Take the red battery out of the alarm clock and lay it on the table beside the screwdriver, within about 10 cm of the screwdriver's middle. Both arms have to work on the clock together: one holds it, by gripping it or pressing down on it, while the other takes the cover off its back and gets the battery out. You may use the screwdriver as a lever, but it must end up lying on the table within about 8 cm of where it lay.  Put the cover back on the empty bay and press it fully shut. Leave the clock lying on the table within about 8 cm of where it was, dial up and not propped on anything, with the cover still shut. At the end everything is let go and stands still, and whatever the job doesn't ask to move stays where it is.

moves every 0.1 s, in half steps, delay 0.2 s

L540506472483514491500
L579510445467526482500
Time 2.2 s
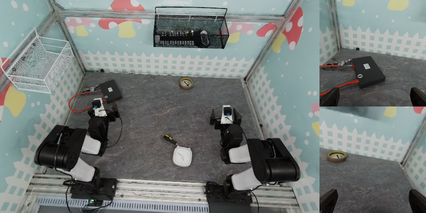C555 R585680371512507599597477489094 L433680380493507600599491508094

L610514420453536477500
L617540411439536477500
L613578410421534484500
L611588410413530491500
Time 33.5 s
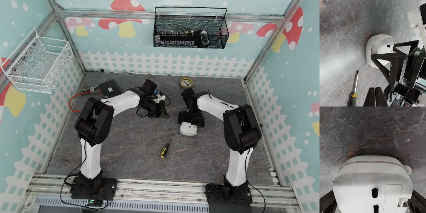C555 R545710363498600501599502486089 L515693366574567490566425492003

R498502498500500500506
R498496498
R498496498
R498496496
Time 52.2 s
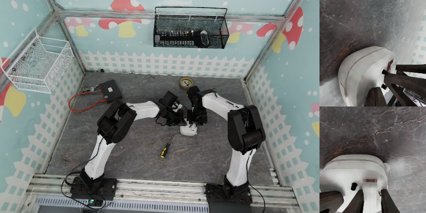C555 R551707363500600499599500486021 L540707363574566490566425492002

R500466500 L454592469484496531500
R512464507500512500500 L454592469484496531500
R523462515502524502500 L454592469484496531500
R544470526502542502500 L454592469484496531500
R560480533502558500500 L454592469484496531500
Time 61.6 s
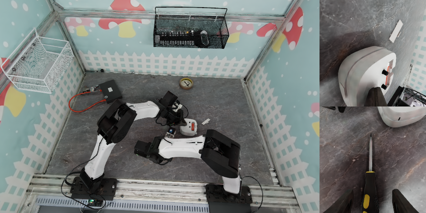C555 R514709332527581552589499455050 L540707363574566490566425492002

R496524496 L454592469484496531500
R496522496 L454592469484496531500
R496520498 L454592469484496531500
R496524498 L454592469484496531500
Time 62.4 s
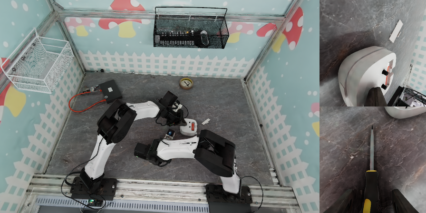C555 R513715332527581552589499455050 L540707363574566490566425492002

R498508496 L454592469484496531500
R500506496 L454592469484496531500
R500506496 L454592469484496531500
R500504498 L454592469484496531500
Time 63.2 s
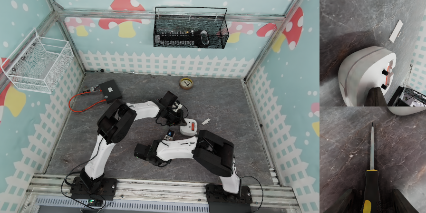C555 R513716332527581552589500455050 L540707363574566490566425492002

R500502498498500500460 L454592469484496531500
R500502498498500500460 L454592469484496531500
R500502498498500500468 L454592469484496531500
R500502498498500500478 L454592469484496531500
R500500498498500500478 L454592469484496531500
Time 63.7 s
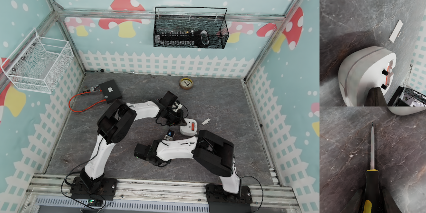C555 R513716332526581552589500455024 L540707363574566490566425492002

R500500498498500500478 L454592469484496531500
R497472490 L454592469484496531500
R497442484496502500490 L454592469484496531500
R511422475486512507490 L454592469484496531500
R525406477481524515490 L454592469484496531500
R553402479471538526490 L454592469484496531500
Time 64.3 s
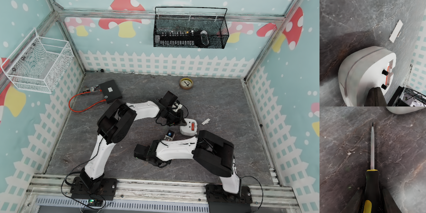C555 R513714330528582549589497455024 L540707363574566490566425492002

R573410482462550530490 L454592469484496531500
R584420489456556537490 L454592469484496531500
R584430489452556539490 L454592469484496531500
R576436498452554543490 L454592469484496531500
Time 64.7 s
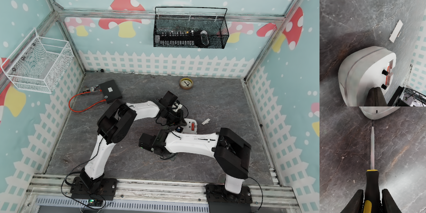C555 R521701329523593530577502436024 L540707363574566490566425492002

R564434506455552547490 L454592469484496531500
R551432523457550553490 L454592469484496531500
R538424538463546558490 L454592469484496531500
R523420557470544564490 L454592469484496531500
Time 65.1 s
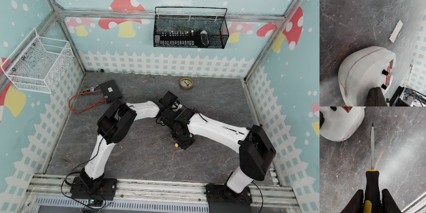C555 R533694332510599506555500416024 L540707363574566490566425492002

R518418563476542567490 L454592469484496531500
R514426565480540569490 L454592469484496531500
R512438567482538571490 L454592469484496531500
R512452567486538573490 L454592469484496531500
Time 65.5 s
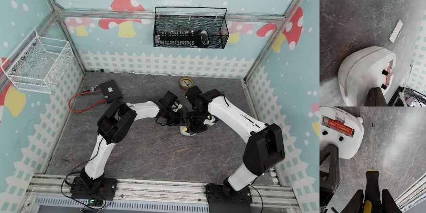C555 R541685344480598494527499404024 L540707363574566490566425492002

R510454570492540575490 L454592469484496531500
R508456570502538574490 L454592469484496531500
R508458572510538572490 L454592469484496531500
R501474554511528557490 L454592469484496531500
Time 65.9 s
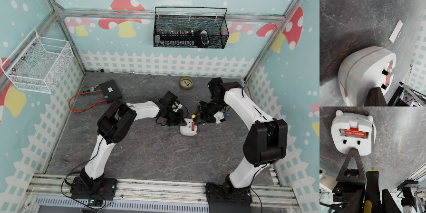C555 R548680356446584496499495400024 L540707363574566490566425492002

R496486540511520545490 L454592469484496531500
R488492529510510532490 L454592469484496531500
R487498521509504522490 L454592469484496531500
R489494517509502516490 L454592469484496531500
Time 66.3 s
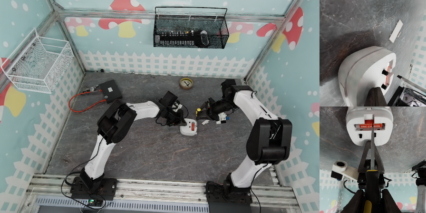C555 R549680362430571506486495401024 L540707363574566490566425492002

R495490514509502512490 L454592469484496531500
R497484512507502510490 L454592469484496531500
R497484510506502508490 L454592469484496531500
R496484508504502508490 L454592469484496531500
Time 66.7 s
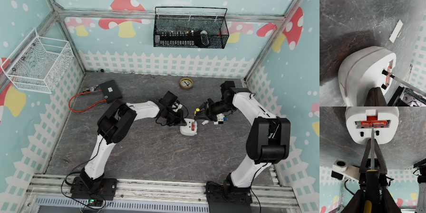C555 R548682363428568508486496401024 L540707363574566490566425492002

R496484508504502508490 L454592469484496531500
R498486506504500506490 L454592469484496531500
R500488504504500504490 L454592469484496531500
R500490502 L454592469484496531500
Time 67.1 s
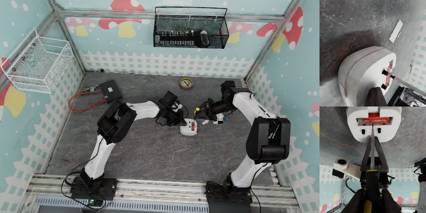C555 R548681363426567508486497401024 L540707363574566490566425492002

R500492502 L454592469484496531500
R500494502 L454592469484496531500
R500494502 L454592469484496531500
R500494502 L454592469484496531500
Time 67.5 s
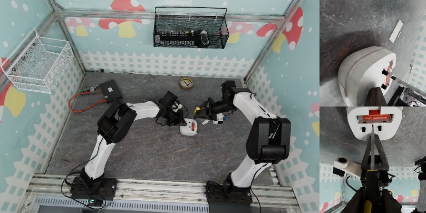C555 R548680364425566509485497401024 L540707363574566490566425492002

R500494502 L454592469484496531500
R500494502 L454592469484496531500
R500494502 L454592469484496531500
R500494502 L454592469484496531500
R500496502 L454592469484496531500
L454592469484496531500
L454592469484496531500
L454592469484496531500
R502498504 L454592469484496531500
R504500508 L454592469484496531500
R507502512502500500490 L454592469484496531500
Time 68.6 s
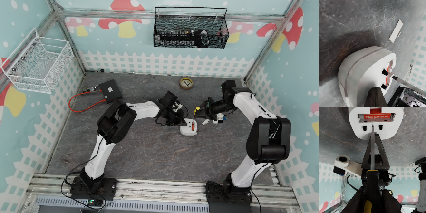C555 R548680364425566509486498401024 L540707363574566490566425492002

R509508512 L454592469484496531500
R509514510 L454592469484496531500
R507516512498500500490 L454592469484496531500
R504522508 L454592469484496531500
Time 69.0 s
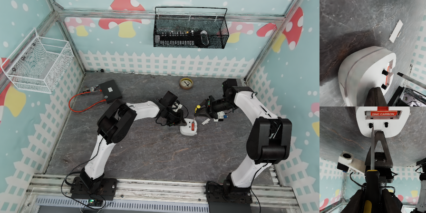C555 R549678366425566512486501401024 L540707363574566490566425492002

R502528504494500500490 L454592469484496531500
R502532504492500500490 L454592469484496531500
R502534502492500500490 L454592469484496531500
R502536500492500500490 L454592469484496531500
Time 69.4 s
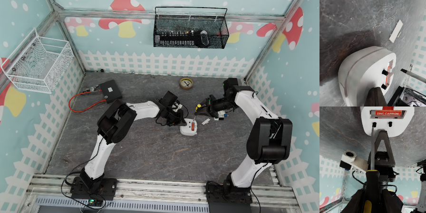C555 R549678367426565513486503401024 L540707363574566490566425492002

R502536500492500500490 L454592469484496531500
R502538498492500500490 L454592469484496531500
R502540496490500501490 L454592469484496531500
R502544494488500501490 L454592469484496531500
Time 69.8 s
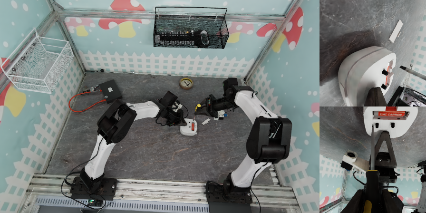C555 R549678368426565514486505401024 L540707363574566490566425492002

R502546494488500501490 L454592469484496531500
R502546492488500501490 L454592469484496531500
R502544492488500501490 L454592469484496531500
R502540492488502501490 L454592469484496531500
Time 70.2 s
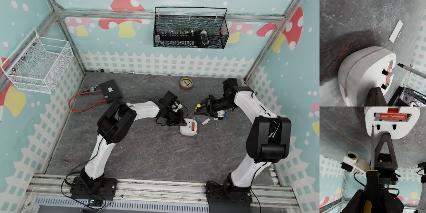C555 R549679368426565513486505401024 L540707363574566490566425492002

R502538492488502501490 L454592469484496531500
R502538492488502501490 L454592469484496531500
R502536492488502501490 L454592469484496531500
R502534492488502501490 L454592469484496531500
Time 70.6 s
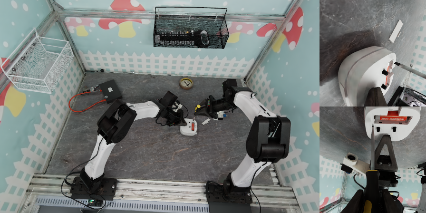C555 R549680368426565514486505401024 L540707363574566490566425492002

R502530492488502501490 L454592469484496531500
R502518496492500502490 L454592469484496531500
R500500500500500500490 L454592469484496531500
L454592469484496531500
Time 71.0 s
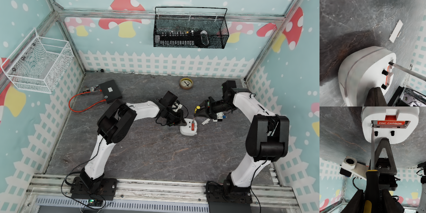C555 R549683368425565512486502401024 L540707363574566490566425492002

L454592469484496531500
L454592469484496531500
R504502508 L454592469484496531500
R507504514 L454592469484496531500
R509506520 L454592469484496531500
R509506520 L454592469484496531500
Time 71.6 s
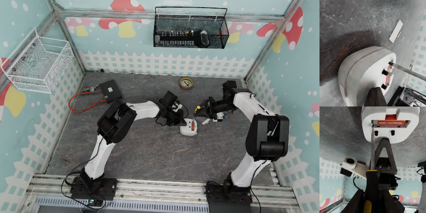C555 R549682368424564512486502401024 L540707363574566490566425492002

R507502514 L454592469484496531500
R509504510 L454592469484496531500
R508510508 L454592469484496531500
R508516506 L454592469484496531500
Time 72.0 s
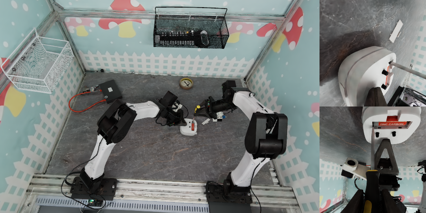C555 R550683369424564511485500401024 L540707363574566490566425492002

R508516506 L454592469484496531500
R508516504 L454592469484496531500
R506514504 L454592469484496531500
R506516504504498496490 L454592469484496531500
R506516504504498494490 L454592469484496531500
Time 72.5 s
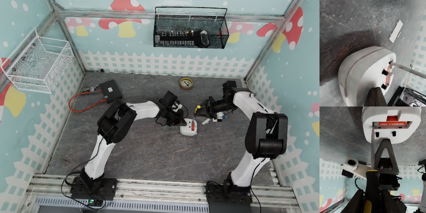C555 R550683369423562512485500401024 L540707363574566490566425492002

R506516504504498494490 L454592469484496531500
R506516504504498494490 L454592469484496531500
R506516504504498494490 L454592469484496531500
R506514504504498494490 L454592469484496531500
R510526497497498490490 L454592469484496531500
R512536493493500488490 L454592469484496531500
R513542489491500486490 L454592469484496531500
R513542489491500486490 L454592469484496531500
R515548487489500485490 L454592469484496531500
R517554485487500481490 L454592469484496531500
R519556485485502479490 L454592469484496531500
R521548483485502479490 L454592469484496531500
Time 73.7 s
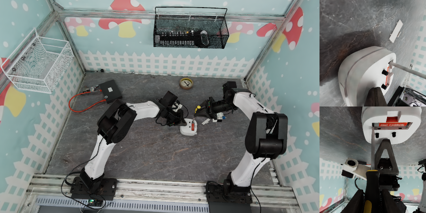C555 R550685368423563511485499401024 L540707363574566490566425492002

R523550481483502479490 L454592469484496531500
R523552481483504477490 L454592469484496531500
R523552479483502477490 L454592469484496531500
R523552479483502477490 L454592469484496531500
R523552481483502477490 L454592469484496531500
R523552481483504477490 L454592469484496531500
R523552481483504479490 L454592469484496531500
R523552481483502479490 L454592469484496531500
R523552481483502477490 L454592469484496531500
R523550479483502477490 L454592469484496531500
R517538485487502483490 L454592469484496531500
R512524491491502488490 L454592469484496531500
R508514496494500492490 L454592469484496531500
R504504500496500496490 L454592469484496531500
R502502506490500499490 L454592469484496531500
R503500510486500499490 L454592469484496531500
R503496512482500501490 L454592469484496531500
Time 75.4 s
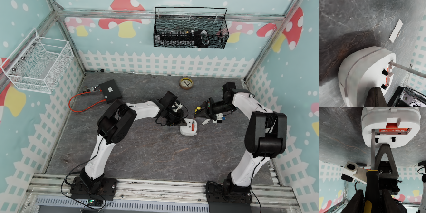C555 R550686369423563511485498401024 L540707363574566490566425492002

R503494512482500499490 L454592469484496531500
R502488508486500499490 L454592469484496531500
R502482504490500501490 L454592469484496531500
R502476502494500500490 L454592469484496531500
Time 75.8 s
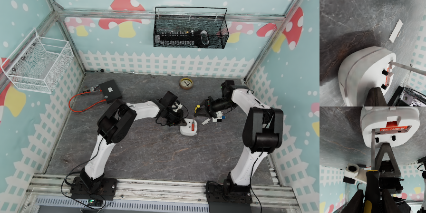C555 R550686370423563506485490402024 L540707363574566490566425492002

R502470502 L454592469484496531500
R502466504 L454592469484496531500
R502462506 L454592469484496531500
R503464510 L454592469484494531500
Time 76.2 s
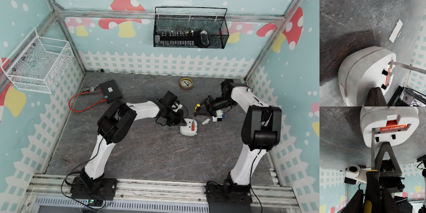C555 R550685371423564503485487402024 L540707363575566490565425492002

R503468514 L454592469484494531500
R503476510 L454592471484494531500
R502482508 L454592469484494533500
R502482506 L454592469484494533500
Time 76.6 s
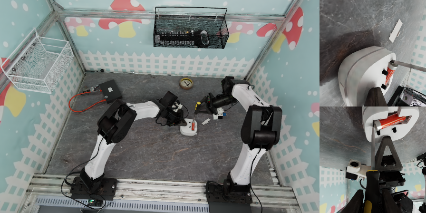C555 R551682372423564503485486402024 L540707363575566490565425492002

R502482506 L452592471484494533500
R502482506 L454592469484494533500
R502482506 L454592469484494531500
R502484506 L454592469484494531500
R502488500 L452592469484494533500
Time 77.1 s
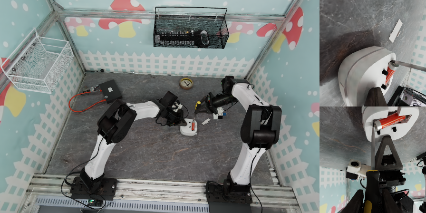C555 R551682373423564503485486402024 L540707363575566490565425492002

R498494496 L452592471484494533500
R498496494 L454592469484494533500
R498496496 L452592469484494533500
R498496498 L454592469484494533500
